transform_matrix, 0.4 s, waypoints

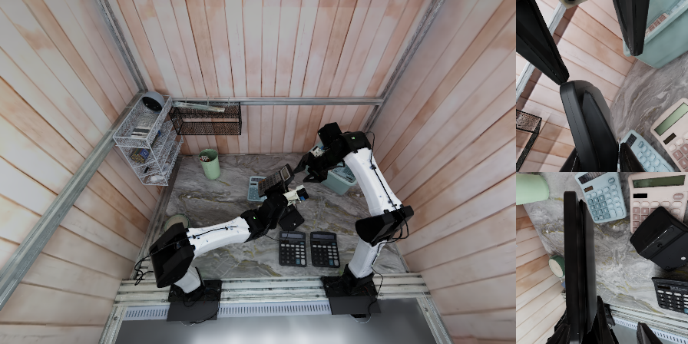R 339 -116 303, 12 56 -82, -34 -75 -57, 49. L 319 -50 265, 91 -38 -19, -37 -48 -80, 27. Camera -120 66 893, 63 -2 -78, -3 -100 0
right matrix: 0.934 -0.338 0.118 0.339 -0.344 -0.751 0.564 -0.116 -0.102 -0.567 -0.818 0.303; gripper: 0.049
left matrix: -0.208 -0.369 0.906 0.319 -0.794 -0.477 -0.377 -0.050 0.571 -0.797 -0.194 0.265; gripper: 0.027

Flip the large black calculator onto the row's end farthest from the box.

right matrix: 0.950 -0.270 0.160 0.348 -0.311 -0.740 0.597 -0.106 -0.043 -0.617 -0.786 0.313; gripper: 0.050
left matrix: -0.188 -0.332 0.924 0.324 -0.801 -0.493 -0.340 -0.048 0.568 -0.804 -0.173 0.259; gripper: 0.000
